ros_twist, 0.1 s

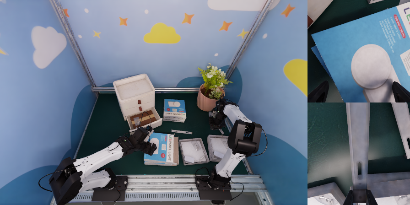R 324 -380 88, -3 0 -100, -22 -98 0, 18. L 192 76 111, 33 -48 -81, -53 -81 26, 92. Camera -127 59 897, 65 -1 -76, 0 -100 1

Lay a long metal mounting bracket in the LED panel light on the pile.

right_twist: {linear: {x: -0.091, y: -0.057, z: 0.079}, angular: {x: -0.03, y: -0.06, z: 0.60}}
right_gripper: {position: 0.000}
left_twist: {linear: {x: 0.000, y: 0.000, z: 0.000}, angular: {x: 0.00, y: 0.00, z: 0.00}}
left_gripper: {position: 0.093}
